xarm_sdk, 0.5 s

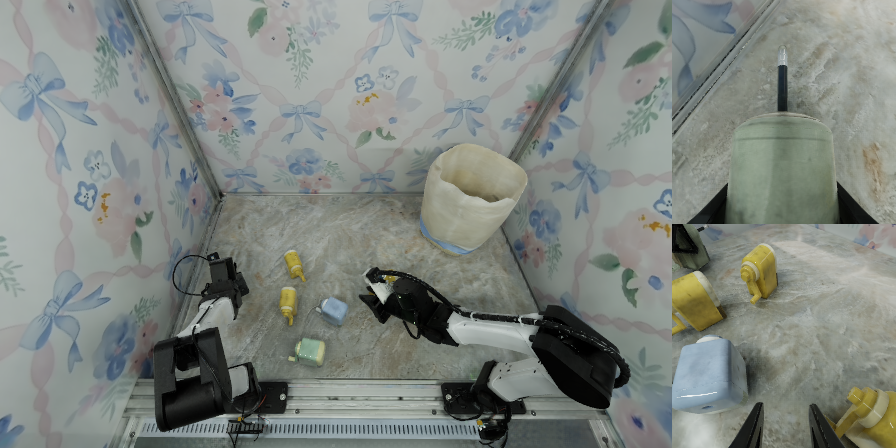R 250 -12 102, 55 65 -52, 76 -65 0, 31. L 296 416 59, 56 35 -75, 51 -86 -2, 55. Camera -123 75 882, 63 0 -78, 0 -100 0
right.set_servo_cartesian([249.7, -11.7, 101.8, -179.9, -58.6, 49.6])
right.set_gripper_position(282)
left.set_servo_cartesian([296.2, 416.0, 59.0, -178.6, -41.6, 29.7])
left.set_gripper_position(507)

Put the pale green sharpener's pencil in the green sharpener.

right.set_servo_cartesian([249.6, -11.7, 101.6, -179.9, -58.5, 49.6])
right.set_gripper_position(278)
left.set_servo_cartesian([314.3, 370.9, 144.5, -179.9, -43.6, 12.9])
left.set_gripper_position(379)
